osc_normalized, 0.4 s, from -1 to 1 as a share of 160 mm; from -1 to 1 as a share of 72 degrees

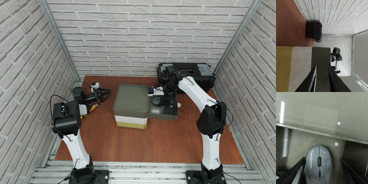R 405 -73 177, 7 41 -91, 98 12 13, 81. L 447 243 185, 42 -91 -1, 3 1 100, 30. Camera -122 59 880, 64 0 -77, 1 -100 1

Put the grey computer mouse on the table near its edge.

[-0.011, -0.006, -0.012, -0.002, 0.007, 0.000, -0.79, 0.000, 0.000, 0.000, 0.000, 0.000, 0.000, 0.35]
